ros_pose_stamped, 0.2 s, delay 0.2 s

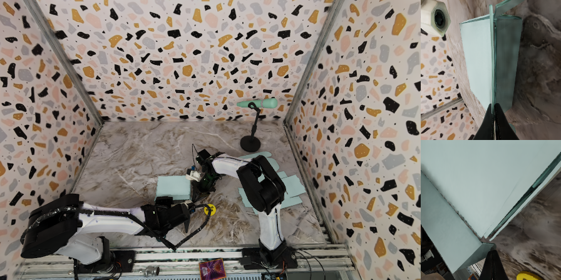R 219 -17 44, -37 52 -77, 41 -66 -63, 0. L 212 95 67, 80 5 -60, -60 -2 -80, 1. Camera -142 -67 858, 66 -3 -75, -2 -100 1
right_pose: {position: {x: 0.2193, y: -0.0171, z: 0.0441}, orientation: {x: -0.904, y: -0.265, z: 0.109, w: 0.319}}
right_gripper: {position: 0.0000}
left_pose: {position: {x: 0.2122, y: 0.0948, z: 0.0666}, orientation: {x: -0.646, y: 0.619, z: -0.302, w: 0.331}}
left_gripper: {position: 0.0010}

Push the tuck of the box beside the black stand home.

right_pose: {position: {x: 0.2203, y: -0.0158, z: 0.0488}, orientation: {x: -0.902, y: -0.267, z: 0.103, w: 0.324}}
right_gripper: {position: 0.0005}
left_pose: {position: {x: 0.2121, y: 0.0947, z: 0.0665}, orientation: {x: -0.646, y: 0.619, z: -0.302, w: 0.331}}
left_gripper: {position: 0.0000}
